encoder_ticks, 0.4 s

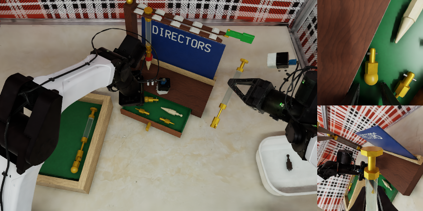R joints -6 75 34 15 -52 37, 354 -216 193, 65 71 -26, 24 -52 -82, 14. L joints -30 130 98 -43 10 59, 411 29 25, 13 -29 -95, -99 -1 -14, 30. Camera -6 0 755, 47 -4 -88, -2 -100 3
1976,2897,2435,2218,1457,2470,14,1701,3525,3165,1558,2167,2725,30

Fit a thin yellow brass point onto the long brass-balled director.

1976,2897,2435,2218,1457,2470,0,1706,3418,3155,1407,2199,2842,24
